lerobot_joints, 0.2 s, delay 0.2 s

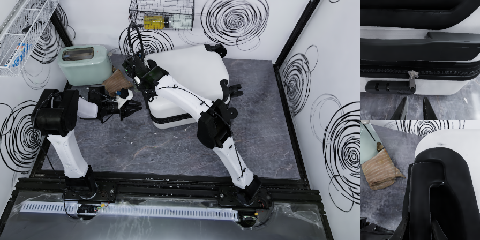R joints 51 134 131 -48 25 26, 428 112 196, 69 17 -70, 27 -96 3, 28. L joints 0 112 44 25 69 41, 368 150 88, 27 -93 -24, -96 -28 0, 20. Camera -176 -43 894, 51 0 -86, 3 -100 2
{"right_j1.pos": 51.3, "right_j2.pos": 134.4, "right_j3.pos": 131.1, "right_j4.pos": -47.9, "right_j5.pos": 25.4, "right_j6.pos": 26.1, "right_grip.pos": 31, "left_j1.pos": 0.1, "left_j2.pos": 111.6, "left_j3.pos": 44.4, "left_j4.pos": 25.0, "left_j5.pos": 68.7, "left_j6.pos": 41.0, "left_grip.pos": 22}

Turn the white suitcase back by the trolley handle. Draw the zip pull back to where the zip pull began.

{"right_j1.pos": 51.0, "right_j2.pos": 127.5, "right_j3.pos": 119.0, "right_j4.pos": -43.7, "right_j5.pos": 24.5, "right_j6.pos": 27.0, "right_grip.pos": 20, "left_j1.pos": -2.9, "left_j2.pos": 109.0, "left_j3.pos": 36.8, "left_j4.pos": 36.6, "left_j5.pos": 65.6, "left_j6.pos": 32.3, "left_grip.pos": 22}
